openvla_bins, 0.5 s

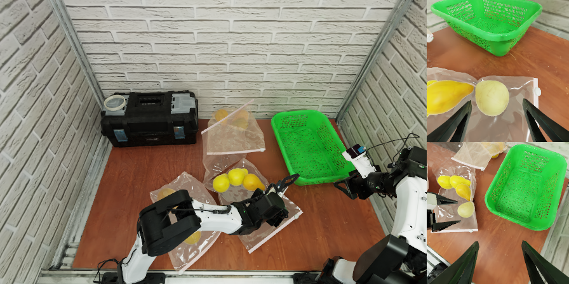R 425 121 770, -33 7 94, 86 -39 33, 70. L 218 217 872, 54 -10 84, 73 55 -41, 81. Camera 887, 0 -63 -77

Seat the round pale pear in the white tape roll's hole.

128 128 128 128 128 128 195 141 130 154 127 123 121 230
